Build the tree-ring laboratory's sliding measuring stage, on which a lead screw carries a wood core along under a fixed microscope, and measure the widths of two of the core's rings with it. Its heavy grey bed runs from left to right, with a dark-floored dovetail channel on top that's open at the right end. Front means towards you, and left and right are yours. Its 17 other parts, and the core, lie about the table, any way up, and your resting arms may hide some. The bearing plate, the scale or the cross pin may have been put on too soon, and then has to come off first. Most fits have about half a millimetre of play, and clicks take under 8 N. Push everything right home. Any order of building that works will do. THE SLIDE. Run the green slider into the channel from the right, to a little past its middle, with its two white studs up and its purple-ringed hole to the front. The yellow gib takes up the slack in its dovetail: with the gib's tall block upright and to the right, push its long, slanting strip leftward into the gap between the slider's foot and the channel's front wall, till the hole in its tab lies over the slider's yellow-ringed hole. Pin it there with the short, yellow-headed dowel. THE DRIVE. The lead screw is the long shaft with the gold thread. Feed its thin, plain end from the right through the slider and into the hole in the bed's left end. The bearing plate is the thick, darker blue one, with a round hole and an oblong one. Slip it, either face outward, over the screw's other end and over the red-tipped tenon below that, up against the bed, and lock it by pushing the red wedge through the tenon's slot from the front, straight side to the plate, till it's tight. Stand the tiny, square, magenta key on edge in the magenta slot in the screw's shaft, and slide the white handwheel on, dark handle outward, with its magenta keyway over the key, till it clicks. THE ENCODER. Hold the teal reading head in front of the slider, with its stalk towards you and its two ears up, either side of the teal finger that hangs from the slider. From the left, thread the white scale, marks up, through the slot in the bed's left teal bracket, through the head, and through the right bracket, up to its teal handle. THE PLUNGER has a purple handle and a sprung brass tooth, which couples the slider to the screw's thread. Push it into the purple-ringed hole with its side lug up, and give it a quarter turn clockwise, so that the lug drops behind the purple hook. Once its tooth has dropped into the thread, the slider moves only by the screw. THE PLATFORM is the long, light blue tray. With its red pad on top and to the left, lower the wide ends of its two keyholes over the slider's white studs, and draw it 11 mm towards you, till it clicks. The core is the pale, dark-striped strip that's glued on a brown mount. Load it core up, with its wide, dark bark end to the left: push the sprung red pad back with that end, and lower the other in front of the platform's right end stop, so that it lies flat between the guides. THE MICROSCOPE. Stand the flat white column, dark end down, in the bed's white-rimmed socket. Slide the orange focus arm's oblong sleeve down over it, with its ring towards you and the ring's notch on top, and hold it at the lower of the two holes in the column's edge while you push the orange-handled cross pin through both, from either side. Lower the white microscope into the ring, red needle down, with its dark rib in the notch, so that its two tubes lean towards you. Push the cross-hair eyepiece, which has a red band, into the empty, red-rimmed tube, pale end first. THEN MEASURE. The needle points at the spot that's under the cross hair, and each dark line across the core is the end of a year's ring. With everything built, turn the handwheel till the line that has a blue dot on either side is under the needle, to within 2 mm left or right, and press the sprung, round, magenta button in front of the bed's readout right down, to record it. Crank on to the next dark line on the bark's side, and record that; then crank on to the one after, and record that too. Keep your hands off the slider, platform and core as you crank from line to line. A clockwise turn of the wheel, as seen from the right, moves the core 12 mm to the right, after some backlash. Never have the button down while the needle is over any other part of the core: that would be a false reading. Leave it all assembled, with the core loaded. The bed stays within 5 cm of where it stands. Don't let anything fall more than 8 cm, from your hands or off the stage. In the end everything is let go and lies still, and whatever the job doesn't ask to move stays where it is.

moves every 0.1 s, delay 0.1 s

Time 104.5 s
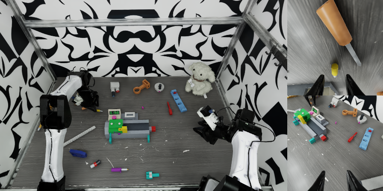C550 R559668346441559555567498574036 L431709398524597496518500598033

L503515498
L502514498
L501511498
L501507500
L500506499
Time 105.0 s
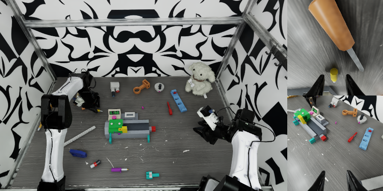C550 R559668346441559555567498574036 L432711398524597496518500598033

L500506498
L500506498
L500505498
L500503499
hold
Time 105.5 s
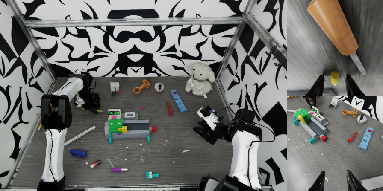C550 R559668346441559555567498574036 L432713398524597495518500598033

hold
hold
hold
L500499500500500500467
L500499500500500500467
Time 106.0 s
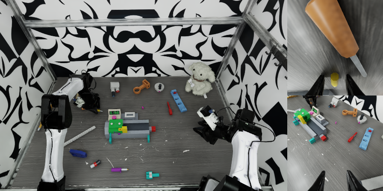C550 R559668346441559555567498574036 L432713398524597496518500598023

L501499500500500500487
L501499500500500500490
L500499500500500500490
L500499500500500500490
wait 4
L501485499501501500490
L501472499
L502457497506506498490
L503443497511510496490
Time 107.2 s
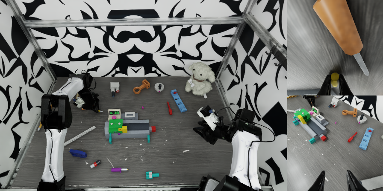C550 R559668346441559555567498574036 L432712397524597494518501598011

L504435493516515495490
L505430490519519493490
L506432487520521493490
L508438487521522493490
L509443485522523493490
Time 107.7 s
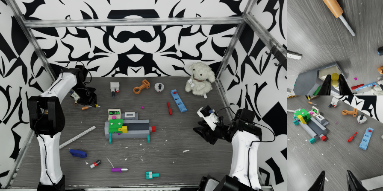C550 R559668346441559555567498574036 L434692393529596504534485593011

L509446485523523493490
L509447485524523494490
L509447485525523494490
L512456488526523495490
L516464492526524495490
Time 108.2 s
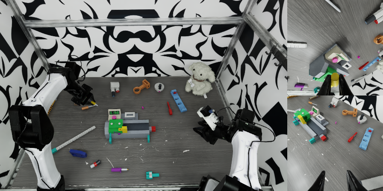C550 R559668346441559555567498574036 L436676384537592516554465576011

L519475499526524496490
L521481505527523496490
L523484507528523496490
L522483507530523496490
L522479508532523496490
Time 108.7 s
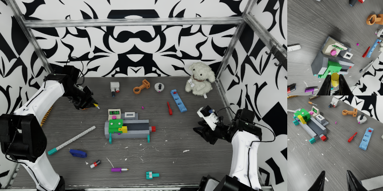C550 R559668346441559555567498574036 L441674379545586523569450552011

L522476508533522496490
L523475508533522496490
L523475507533522496490
L522476505533522496490
L521475503533522497490
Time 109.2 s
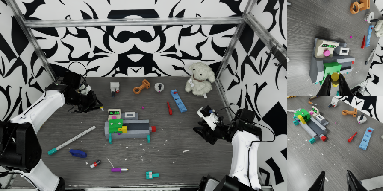C550 R559668346441559555567498574036 L447675377553578533576439521011

L521474501534522497490
L522473500535522497490
L521473498535521497490
L521472497535521497490
L520472496536521497490
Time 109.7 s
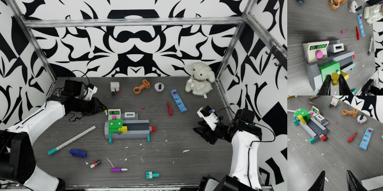C550 R559668346441559555567498574036 L453676374561569538577437491011

L520471495536521497490
L519472493537520497490
L519471492537520497490
L518471490537520497490
L518470489538520497490
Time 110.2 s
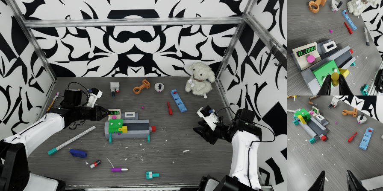C550 R559668346441559555567498574036 L458676367571557541571445455011

L518471487538519497490
L518473486538519498490
L520481490538519498490
L521489495539518498490
L521496497537517497490
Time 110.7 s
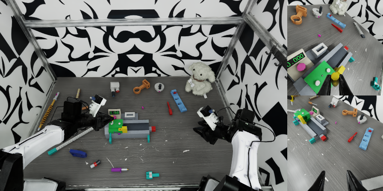C550 R559668346441559555567498574036 L463677361579546541559462429011

L520498498535515497490
L515489502529511496490
L513483501528510496490
L512481500528509496490
L510484498523508496490
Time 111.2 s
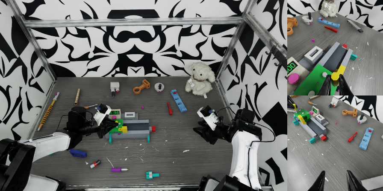C550 R559668346441559555567498574036 L468684359584537540549480415011

L509488497520508497490
L508487498519507497490
L508487497518507497490
L506487497515506497490
L505487499514505497490
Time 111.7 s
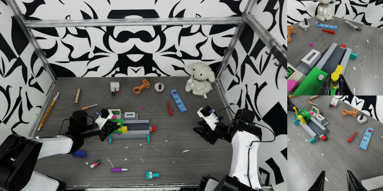C550 R559668346441559555567498574036 L470687357586532540545490411011

L504489500513504496490
L504492500511504497490
L504493499510504497490
L503491500510503497490
L503491499509503498490
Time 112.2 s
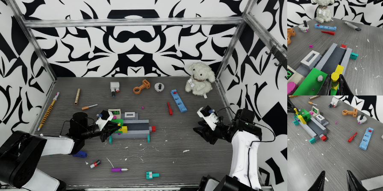C550 R559668346441559555567498574036 L470688357587530540544493410011

L503489499508503498490
L502489499508503498490
L502489499508503498490
L502489499508503498490
L502490499507502498490
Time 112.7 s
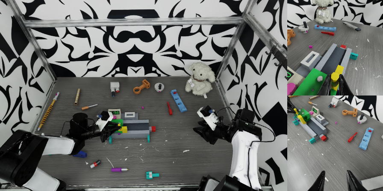C550 R559668346441559555567498574036 L471688357587529540543495410011

L502491500505502498490
L501494500503501499490
L501496500
L500497501
L500498501
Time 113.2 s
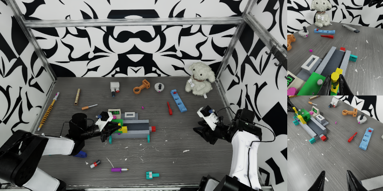C550 R559668346441559555567498574036 L471686357588525539541499409011

L500498501
L500498501
L500498501
hold
L500498501
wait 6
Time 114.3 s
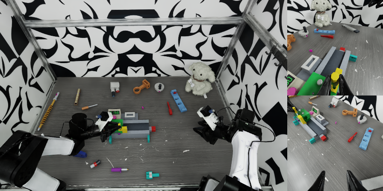C550 R559668346441559555567498574036 L471686357588526539541499409011

hold
L499501502501502499490
L497504502501503499490
L497506502501505499490
L497507502501504500490
L498505501
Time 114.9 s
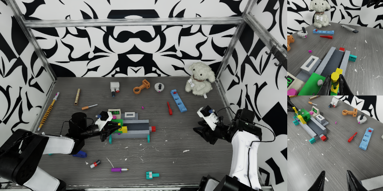C550 R559668346441559555567498574036 L471686357589525538539499408011

L499503499
L499504500
L499504500
L498504501
L498504501
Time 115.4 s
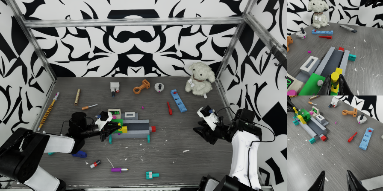C550 R559668346441559555567498574036 L471686357590525536537500407011

L499503501
hold
hold
hold
hold
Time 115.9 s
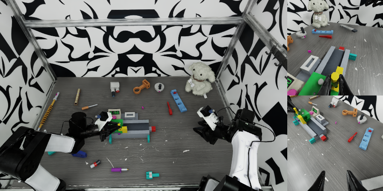C550 R559668346441559555567498574036 L471687357590524535537500407011

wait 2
L500502499
L500503499
L501503499
L501503499
L501504498
L500505498
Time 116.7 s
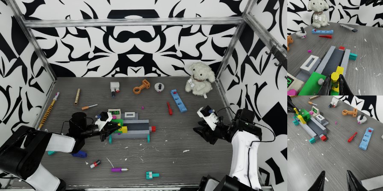C550 R559668346441559555567498574036 L471687358590524535537500407011

L500506498
L500505498
L500505497
L500505497
L499505497
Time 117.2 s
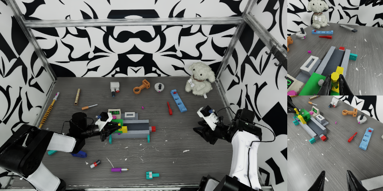C550 R559668346441559555567498574036 L471688358591523535536501407011

L499505497
L499505497
L499504498
L499503499
L499502500
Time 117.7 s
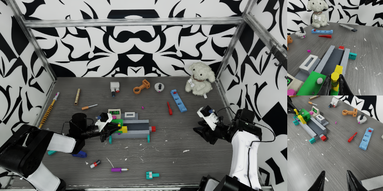C550 R559668346441559555567498574036 L471688357591524535536500407011

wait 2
L499502500
L498504500498500501490
L498505500
L499506499
L500507498
L501508498
L502509497
L502509497
L501508499
